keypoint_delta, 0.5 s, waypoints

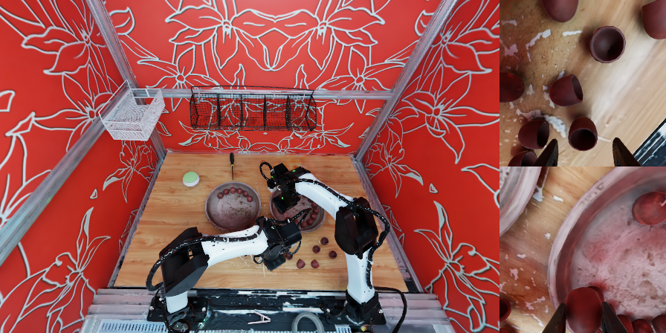R 149 789 451, -5 100 6, 84 1 55, 28. L 85 800 248, 10 99 7, 48 1 -88, 48. Camera 861, 0 75 66, 100 -1 0

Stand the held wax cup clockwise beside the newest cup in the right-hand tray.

R502506500507502507500500500 L496499501488500496491501487
